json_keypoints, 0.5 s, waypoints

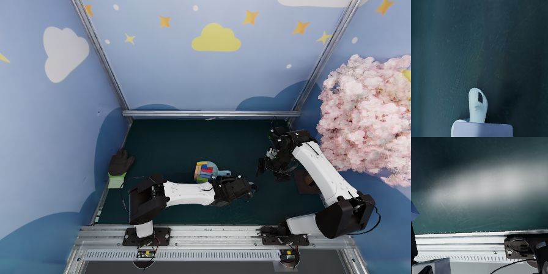R 194 -221 201, -9 20 -98, -22 -96 -17, 77. L 213 -80 116, 67 -30 -68, -72 -4 -70, 28. Camera -135 56 869, 64 -1 -77, 0 -100 1
{"right": {"points": [205.6, -244.7, 318.2, 204.9, -174.5, 209.4, 184.0, -267.9, 192.6]}, "left": {"points": [132.7, -44.7, 197.0, 196.4, -81.1, 99.0, 230.6, -79.3, 132.2]}}

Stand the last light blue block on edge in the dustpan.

{"right": {"points": [250.9, -98.5, 296.4, 241.2, -27.3, 188.4, 188.2, -110.0, 183.5]}, "left": {"points": [86.0, 2.0, 167.1, 191.8, 13.0, 108.5, 204.8, 3.9, 142.1]}}
